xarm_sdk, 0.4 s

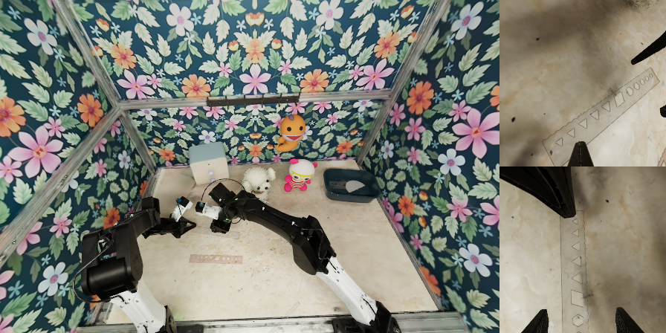R 357 182 62, 12 49 -86, 97 -24 0, 54. L 363 282 46, 31 -67 -67, -63 -68 38, 0. Camera -47 37 824, 69 0 -73, -3 -100 -3
right.set_servo_cartesian([356.9, 181.9, 61.6, 179.8, -30.6, 76.5])
right.set_gripper_position(499)
left.set_servo_cartesian([362.9, 282.4, 45.6, 150.1, -39.5, -23.0])
left.set_gripper_position(0)

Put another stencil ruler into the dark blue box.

right.set_servo_cartesian([352.9, 188.7, 52.5, 181.0, -31.0, 77.4])
right.set_gripper_position(494)
